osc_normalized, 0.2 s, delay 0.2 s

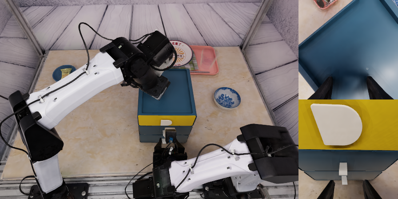R 138 -82 119, 92 -6 -39, -6 -100 2, 43. L 284 -42 235, 35 -28 -89, -62 -78 -1, 53. Camera -117 -8 747, 57 -2 -82, -3 -100 0

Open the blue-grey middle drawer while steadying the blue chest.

[0.029, -0.006, -0.002, 0.001, 0.005, -0.001, 0.24, 0.000, -0.004, 0.000, 0.000, 0.000, 0.000, -0.22]
